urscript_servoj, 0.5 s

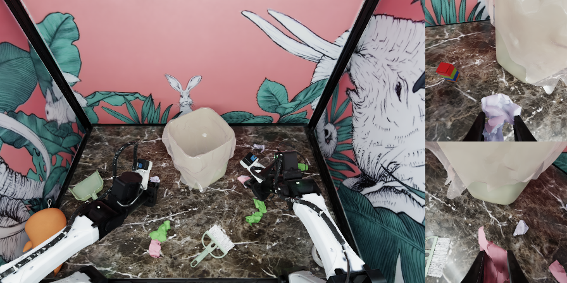R joints 8 69 56 -39 -26 -32, 307 -189 191, 49 51 -71, 74 -67 2, 24. L joints -32 63 42 -17 -12 -13, 304 148 173, 75 -25 -61, -27 -96 6, 29. Camera -104 -57 912, 63 -1 -78, -1 -100 0
servoj([0.1318, 1.2077, 0.9726, -0.6725, -0.4574, -0.5541]) # right
rq_move(194) # right
servoj([-0.5612, 1.1044, 0.7326, -0.2888, -0.2141, -0.2251]) # left
rq_move(179) # left

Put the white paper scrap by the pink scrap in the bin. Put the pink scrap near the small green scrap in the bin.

servoj([0.1768, 1.3077, 1.3745, -0.8081, -0.5128, -0.4570]) # right
rq_move(209) # right
servoj([-0.4943, 1.2015, 1.0584, -0.2626, -0.0967, -0.0962]) # left
rq_move(195) # left
